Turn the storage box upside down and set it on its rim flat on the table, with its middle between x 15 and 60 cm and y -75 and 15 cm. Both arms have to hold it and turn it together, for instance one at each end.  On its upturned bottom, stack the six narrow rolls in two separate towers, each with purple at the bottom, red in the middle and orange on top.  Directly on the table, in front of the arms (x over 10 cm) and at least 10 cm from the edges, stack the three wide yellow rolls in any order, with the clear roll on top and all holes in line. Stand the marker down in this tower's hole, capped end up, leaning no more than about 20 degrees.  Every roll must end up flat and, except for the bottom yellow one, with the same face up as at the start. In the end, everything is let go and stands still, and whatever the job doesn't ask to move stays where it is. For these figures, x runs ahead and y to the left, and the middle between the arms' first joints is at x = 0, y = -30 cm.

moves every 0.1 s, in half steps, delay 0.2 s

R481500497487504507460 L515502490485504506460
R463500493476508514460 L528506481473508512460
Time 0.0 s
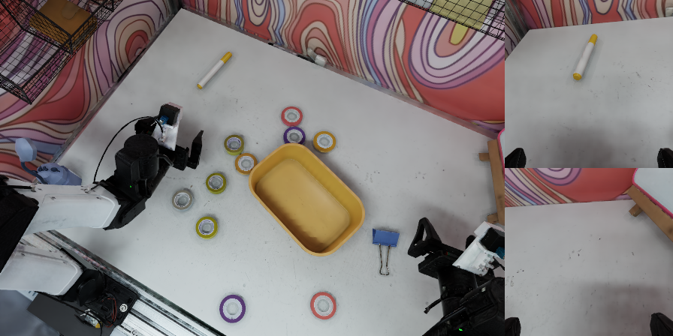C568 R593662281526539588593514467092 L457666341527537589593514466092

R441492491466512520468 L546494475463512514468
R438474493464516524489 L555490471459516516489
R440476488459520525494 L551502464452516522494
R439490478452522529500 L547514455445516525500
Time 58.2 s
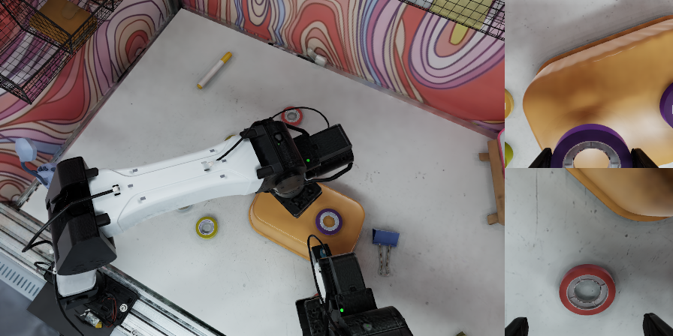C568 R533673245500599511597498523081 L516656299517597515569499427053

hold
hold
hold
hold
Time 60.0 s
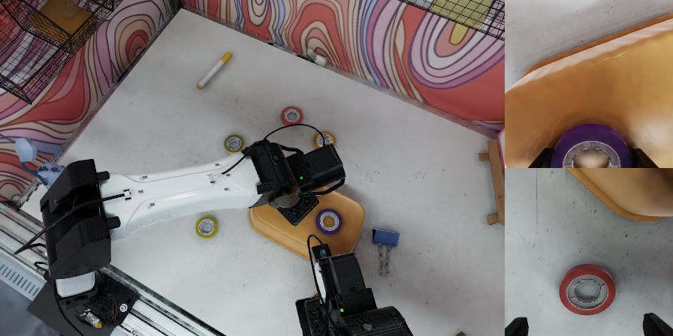C568 R533673245500599511597498523081 L517666298520596518569499427053

L495510497498500504511
L491510495
L487500495497500505500
L485490494496500507500
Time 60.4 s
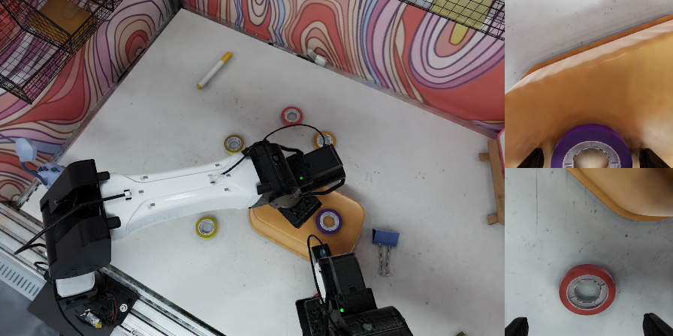C568 R533673245500599511597498523081 L517667298521596518569499427066

L485468494496502507500
L489446496497502505500
L506432510501504498516
L515430522503506495516
L511452556504506493508
L507478583506506494500
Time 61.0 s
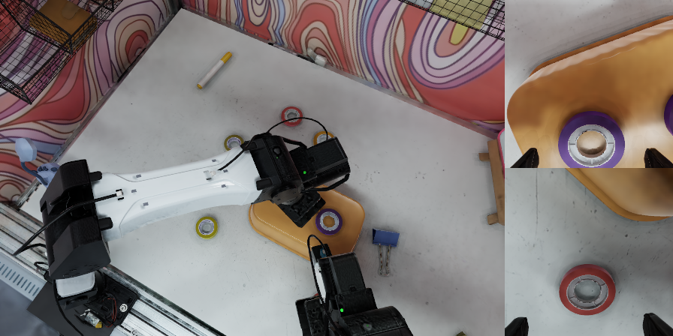C568 R533673245500599511597498523081 L518660298520596518568499427077

L499508615505502496500
L503528629505502498500
L512536632505504496500
L519536629506508494500
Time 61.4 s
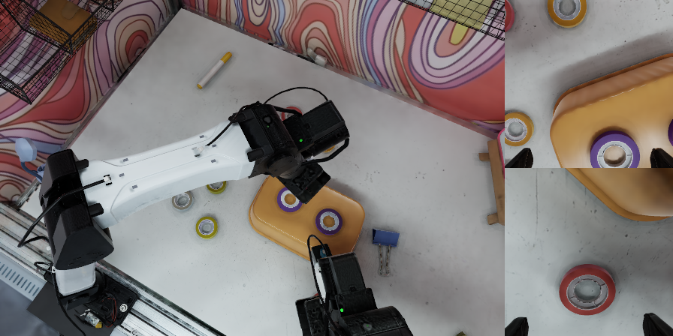C568 R533673245500599511597498523081 L518653311525594523569499427081

L522532628505508491500
L521530630505508491500
L525526634508506489500
L526526637509506487500
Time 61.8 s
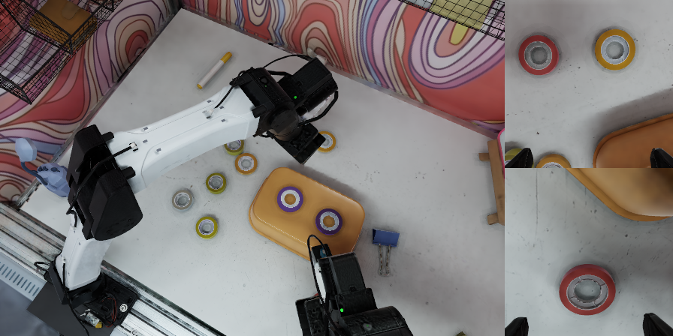C568 R533673245500599511597498523081 L519657332527593527570501429081

L526538619509506487500
L524550602509506487500
L510580553502506496500
L504596523496506500500
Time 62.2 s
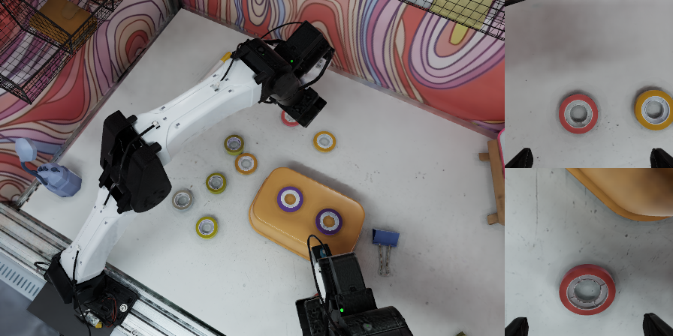C568 R533673245500599511597498523081 L522660353532588534571501430081

L503576506495506502500
L504554505496506500500
L509528509499506497500
L507524508
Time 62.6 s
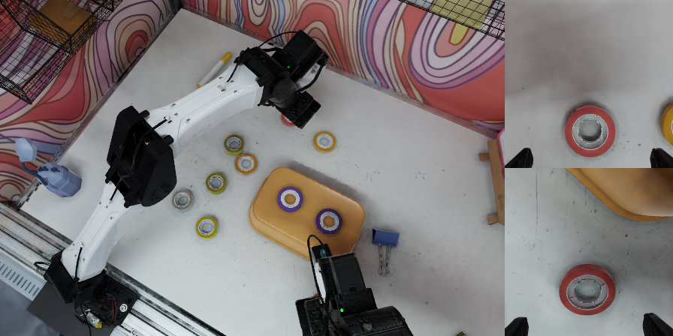C568 R533673245500599511597498523081 L522669356531589533571501429081

L503526506
L503528504
L500528504
L498526504
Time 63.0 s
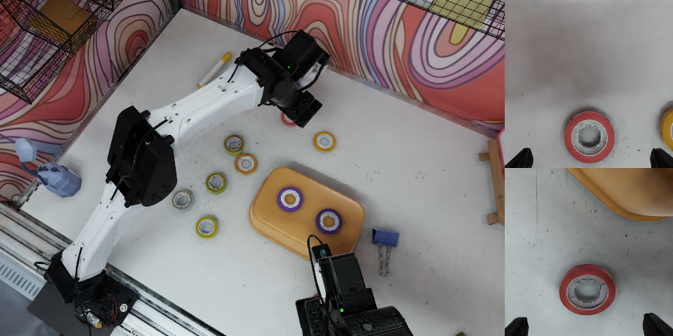C568 R533673245500599511597498523081 L523669357533588534570501428081

L496516503
L497506501
hold
L501496498
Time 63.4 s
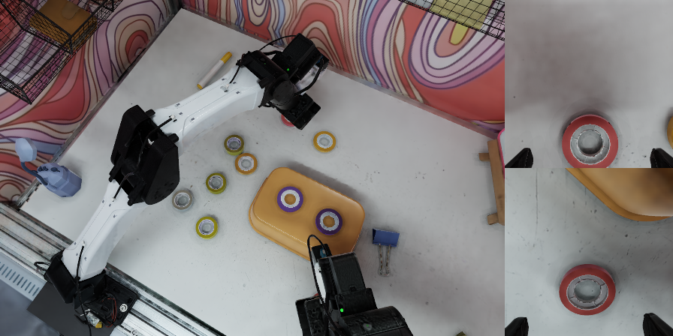C568 R533673245500599511597498523081 L523673358533589532569500427081

L500494500
L500492500
L500494500
L500494500
L500494500
L500494500
L500494500
L500508500
L500522500502498496500
L496532498501498498500
